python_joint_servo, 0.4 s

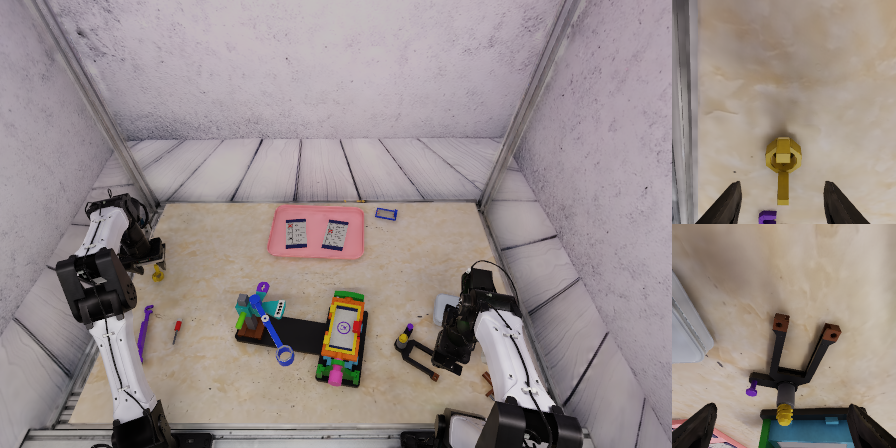R joints -11 67 45 -63 -11 102, 197 -312 95, 15 16 -98, -91 40 -8, 88. L joints 20 140 125 -76 -1 3, 446 463 50, 0 1 -100, 27 -96 -1, 54. Camera -133 -67 892, 66 0 -75, 0 -100 0
right.servo_j([-0.186, 1.166, 0.790, -1.096, -0.197, 1.785])
right.gripper.move(0.088)
left.servo_j([0.349, 2.439, 2.190, -1.333, -0.017, 0.061])
left.gripper.move(0.054)

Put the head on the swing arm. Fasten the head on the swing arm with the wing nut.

right.servo_j([-0.317, 1.148, 0.666, -1.030, -0.262, 1.808])
right.gripper.move(0.089)
left.servo_j([0.349, 2.439, 2.189, -1.333, -0.017, 0.061])
